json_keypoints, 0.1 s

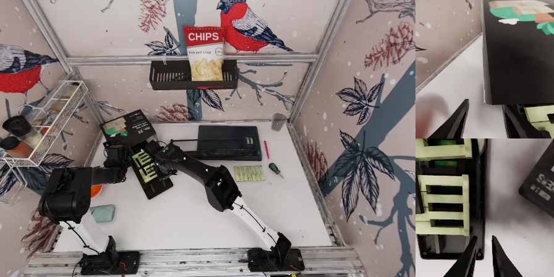R 363 136 43, 26 16 -95, 54 -84 0, 22. L 428 388 60, 66 45 -60, 55 -83 -2, 50. Camera -131 -52 874, 65 -1 -76, -2 -100 0
{"right": {"points": [331.9, 116.3, 157.2, 351.6, 153.5, 42.8, 374.4, 118.2, 43.0]}, "left": {"points": [348.0, 333.8, 131.9, 447.0, 358.9, 59.7, 408.0, 417.6, 61.1]}}

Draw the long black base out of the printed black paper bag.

{"right": {"points": [330.8, 116.5, 157.8, 351.0, 153.9, 43.8, 373.2, 119.7, 43.8]}, "left": {"points": [358.1, 339.7, 129.6, 458.7, 362.9, 59.0, 420.7, 422.2, 59.5]}}
